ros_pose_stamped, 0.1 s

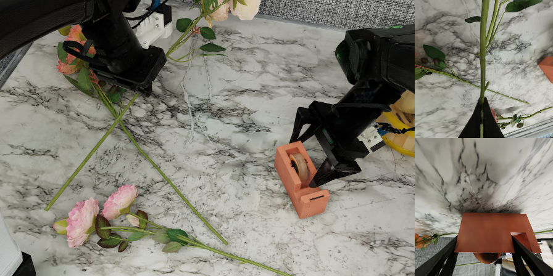R 351 -51 55, -29 44 -85, -84 -55 1, 78. L 371 230 131, 20 -16 -97, -23 -97 12, 2. Camera -116 -6 711, 58 15 -80, 26 -97 0
right_pose: {position: {x: 0.3508, y: -0.0506, z: 0.0549}, orientation: {x: -0.845, y: 0.460, z: 0.242, w: 0.127}}
right_gripper: {position: 0.0777}
left_pose: {position: {x: 0.3708, y: 0.2300, z: 0.1306}, orientation: {x: 0.985, y: -0.109, z: 0.110, w: 0.071}}
left_gripper: {position: 0.0017}

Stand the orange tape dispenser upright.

right_pose: {position: {x: 0.3483, y: -0.0521, z: 0.0477}, orientation: {x: -0.846, y: 0.459, z: 0.243, w: 0.124}}
right_gripper: {position: 0.0426}
left_pose: {position: {x: 0.3707, y: 0.2303, z: 0.1305}, orientation: {x: 0.985, y: -0.109, z: 0.109, w: 0.071}}
left_gripper: {position: 0.0000}
